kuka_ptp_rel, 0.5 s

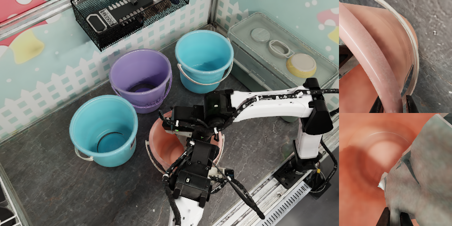R joints 51 108 99 -73 7 14, 260 -19 145, 19 3 -98, 58 -81 9, 9. L joints -57 73 65 -56 -9 74, 191 69 172, 38 -29 -88, -70 53 -48, 19. Camera 7 286 962, 41 -32 -86, -62 -79 0

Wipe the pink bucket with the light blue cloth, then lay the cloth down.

R: PTP_REL {A1 -2.66, A2 1.91, A3 11.32, A4 -9.01, A5 -0.60, A6 -2.82}
R: GRIP(0.0)
L: PTP_REL {A1 0.11, A2 0.36, A3 0.42, A4 0.31, A5 0.00, A6 0.12}
L: GRIP(6.9)
